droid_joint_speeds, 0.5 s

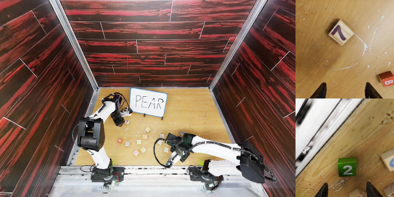R joints 59 75 43 -57 1 -73, 98 -136 52, 1 0 -100, 73 68 0, 51. L joints -7 102 75 -62 0 51, 318 270 74, -1 1 -100, -84 -55 0, 52. Camera -112 55 891, 63 0 -78, 0 -100 0

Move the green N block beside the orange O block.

[0.02, 0.12, -0.08, 0.18, -0.01, -0.02, 0.45, 0.00, 0.00, 0.00, 0.00, 0.00, 0.00, 0.45]
